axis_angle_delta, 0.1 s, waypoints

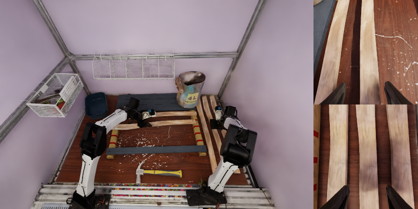R 411 -477 48, 50 -2 -87, -5 -100 0, 53. L 451 -22 72, 9 -69 -72, -99 -2 -10, 58. Camera -85 -61 878, 65 -2 -76, -5 -100 -2

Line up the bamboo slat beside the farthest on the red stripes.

right position: -0.2 -0.1 -0.2; rotation: -0.05 0.62 -0.78 0.4; gripper: 5.4
left position: 0.0 0.1 0.0; rotation: 0.87 -0.30 -0.39 0.6; gripper: 5.8
